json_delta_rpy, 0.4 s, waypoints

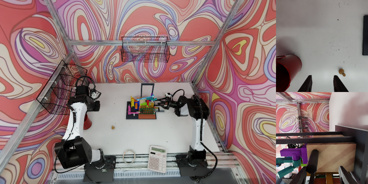R 431 -140 84, 23 97 -1, -4 0 -100, 49. L 309 347 200, 40 -5 -91, -1 -100 5, 32. Camera -123 65 890, 64 -2 -77, -2 -100 1

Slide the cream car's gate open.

{"right": {"position": {"x": -2.2, "y": -13.7, "z": 12.5}, "rotation": {"roll": 0.5, "pitch": -1.9, "yaw": -5.6}, "grip": 0.55}, "left": {"position": {"x": -0.1, "y": -0.1, "z": 0.0}, "grip": 0.36}}
